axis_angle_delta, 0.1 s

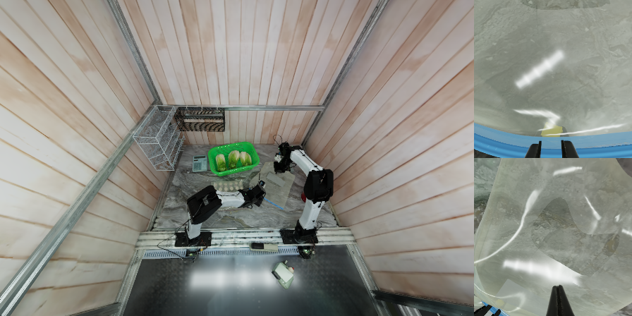R 377 -230 100, 4 17 -98, 1 -99 -17, 0. L 236 -94 29, 42 -46 -78, -63 -76 12, 15. Camera -128 64 886, 63 -2 -77, -2 -100 0

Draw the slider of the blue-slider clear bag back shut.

right position: 0.7 -0.5 -0.3; rotation: -0.30 -0.91 -0.29 1.7
left position: 1.9 2.3 -0.3; rotation: 0.99 -0.14 -0.05 8.5; gripper: 1.2
